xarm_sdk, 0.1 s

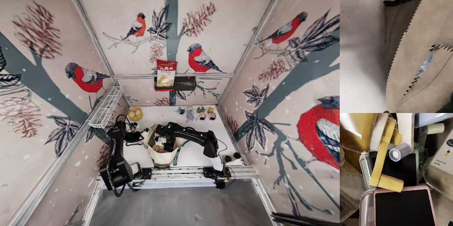R 173 54 133, -6 -1 -100, 98 -21 -5, 88. L 221 281 174, 26 -53 -81, -5 -84 54, 10. Camera -120 59 884, 65 -1 -76, -2 -100 0
right.set_servo_cartesian([172.9, 53.6, 132.9, -177.0, 1.0, 78.0])
right.set_gripper_position(820)
left.set_servo_cartesian([220.6, 280.6, 173.9, 146.4, -14.0, 5.7])
left.set_gripper_position(97)

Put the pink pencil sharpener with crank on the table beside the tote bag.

right.set_servo_cartesian([171.3, 53.4, 113.7, -176.4, 3.7, 77.5])
right.set_gripper_position(831)
left.set_servo_cartesian([220.5, 280.6, 173.8, 146.4, -14.0, 5.7])
left.set_gripper_position(46)
